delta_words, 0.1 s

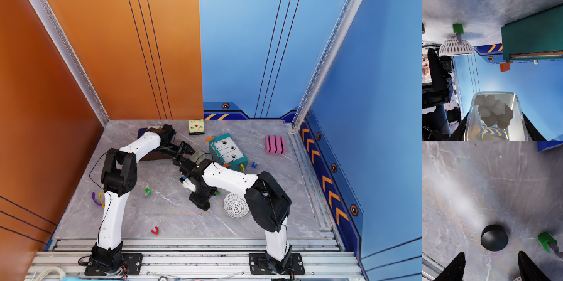R -34 820 364, -3 100 2, 58 1 82, 59. L -72 744 525, 93 26 -27, 30 -9 95, 45. Camera 879, 0 76 65, 100 0 0

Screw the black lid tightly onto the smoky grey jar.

R right 8 down 3 near 3 tipnear 1 tipright 3 open 1 L tipaway 0 close 11
